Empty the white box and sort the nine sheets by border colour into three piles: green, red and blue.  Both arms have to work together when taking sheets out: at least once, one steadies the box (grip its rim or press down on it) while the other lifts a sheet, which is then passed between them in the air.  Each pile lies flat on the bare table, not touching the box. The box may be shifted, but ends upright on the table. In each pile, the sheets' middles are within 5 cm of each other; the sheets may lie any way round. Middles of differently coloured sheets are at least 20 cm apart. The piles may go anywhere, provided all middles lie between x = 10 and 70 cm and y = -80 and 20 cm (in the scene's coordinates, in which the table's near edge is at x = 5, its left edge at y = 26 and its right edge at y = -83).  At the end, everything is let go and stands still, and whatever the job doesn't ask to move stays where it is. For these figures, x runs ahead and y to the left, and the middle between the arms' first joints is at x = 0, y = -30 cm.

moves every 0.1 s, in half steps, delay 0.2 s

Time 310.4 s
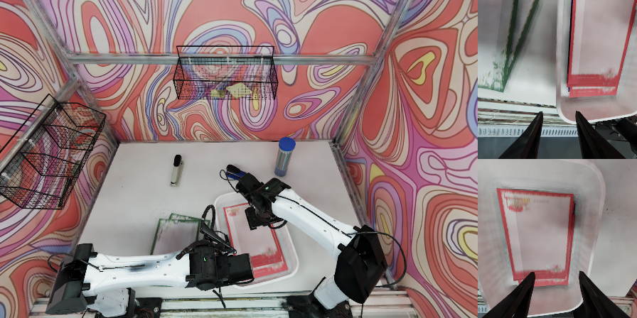C551 R526691330506598518595489528065 L495695290512595527594480527048

L498496504
hold
hold
hold
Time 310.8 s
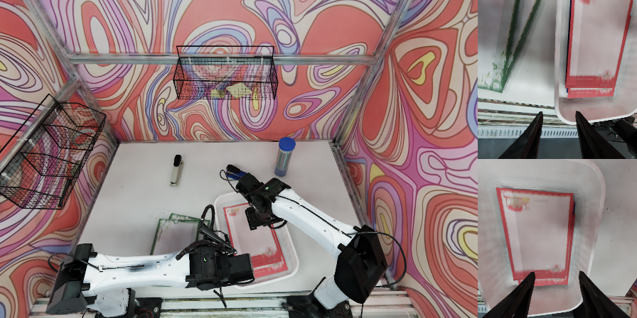C551 R526691330506598518595489528065 L496695290513595529594479528048

hold
hold
hold
hold
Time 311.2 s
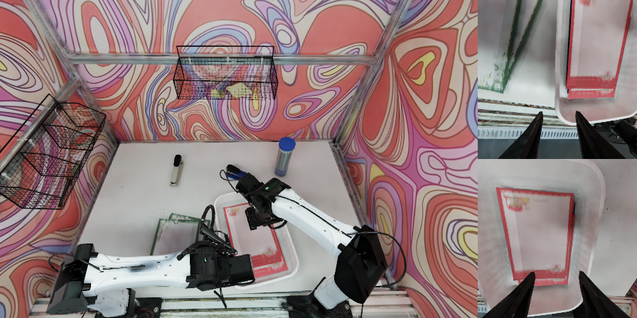C551 R526691330506598518595489528065 L495695290512595530594480528048

hold
R495532515501502498500 L501508503
R490562531501504498500 L500518504
R489604537501506498500 L501536512
R487632540503506499500 L498556517
R488604534506504501500 L497568521
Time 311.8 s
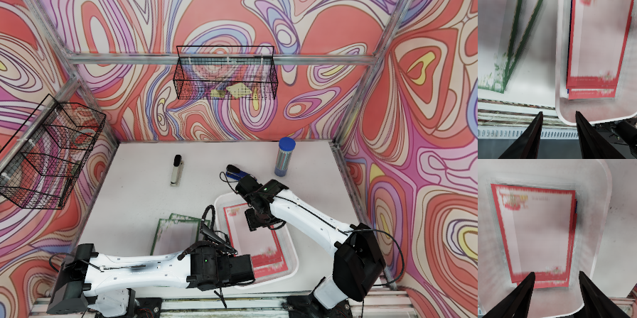C551 R526696330507598516595489528065 L495695290512595530594480528048

R482564531509502504500 L500568522
R480534532512502508500 L506552521
R485528526511502505500 L508538515
R493534514 L506522510500504496493
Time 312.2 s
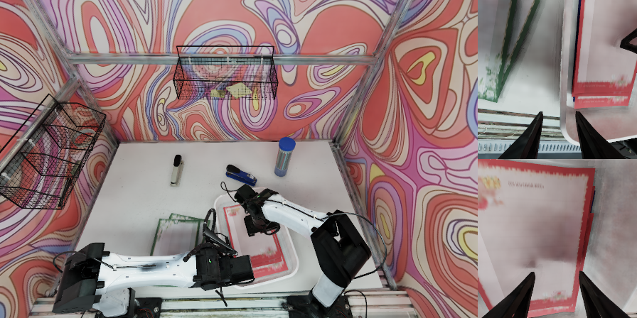C551 R526712332509599515596487527065 L494704292509595530594482528048

R497534510 L501514507499502497493
R497524510 L497512505498502499480
R497516512 L494512504497502501483
R499512511 L494512504497502501491
